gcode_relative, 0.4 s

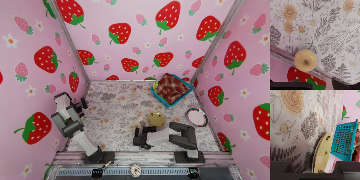R 197 -96 23, 84 -23 -49, 48 -12 87, 28. L 265 543 84, 4 -8 -100, -87 -49 1, 74. Camera -127 72 890, 64 -1 -77, -1 -100 0

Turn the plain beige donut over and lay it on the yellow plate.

T1 G91 G1 X-6.1 Y2.7 Z3.3 A0.0 B0.0 C0.0 S28.1
T2 G91 G1 X7.4 Y0.2 Z0.9 A0.0 B0.0 C0.0 S74.0
